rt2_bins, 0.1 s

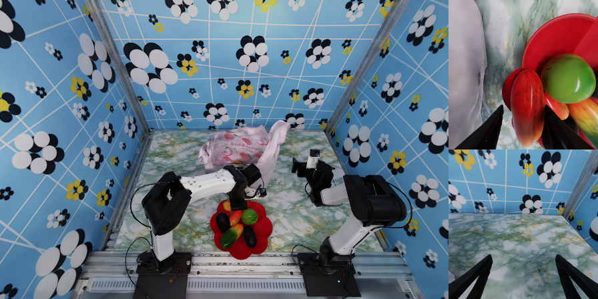R 423 -312 115, 97 -2 -24, -2 -100 2, 92. L 224 18 74, 12 -10 -99, -99 -11 -11, 61. Camera -136 78 842, 65 0 -76, 0 -100 0

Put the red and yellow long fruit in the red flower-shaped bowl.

0 128 128 128 128 128 128 0 128 128 128 128 128 128 83
